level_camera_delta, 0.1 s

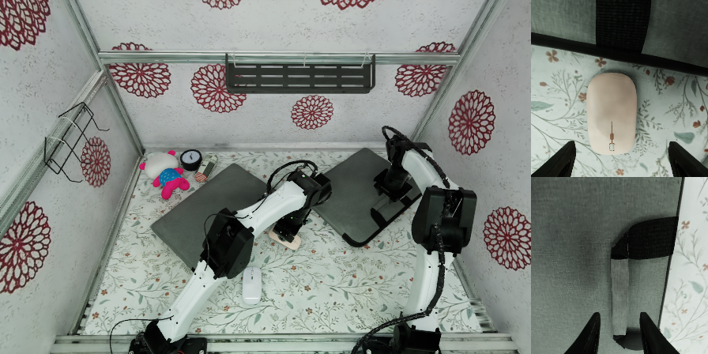R 421 792 572, 11 99 8, 62 0 -79, 38. L 78 806 457, -13 98 11, 52 -3 85, 81. Camera 873, 0 77 64, 100 0 0

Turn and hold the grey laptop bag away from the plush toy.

R500500500500500500499 L496505495498500503499
